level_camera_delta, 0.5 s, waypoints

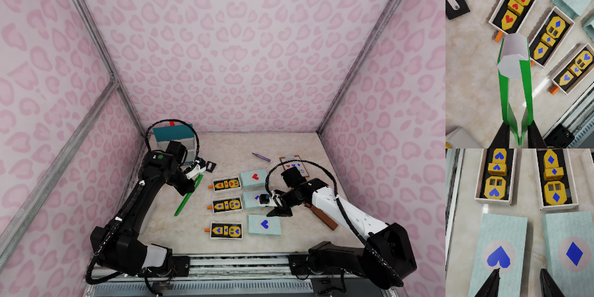R 193 785 304, -57 82 -3, -5 0 100, 40. L -136 693 358, 28 95 11, 66 -11 -74, 19. Camera 893, 0 77 64, 100 0 0

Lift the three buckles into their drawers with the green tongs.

R500500500500500500499 L438555521474475535488
